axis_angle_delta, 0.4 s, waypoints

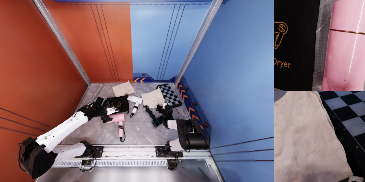R 371 -324 61, 89 -11 -44, -13 -99 -2, 94. L 261 168 126, 37 -23 -90, -91 -27 -31, 94. Camera -54 -64 793, 65 0 -76, 0 -100 -1

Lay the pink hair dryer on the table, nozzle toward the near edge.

right position: 0.0 0.0 0.0
left position: -1.5 -1.1 0.2; rotation: 0.38 0.54 -0.75 8.8
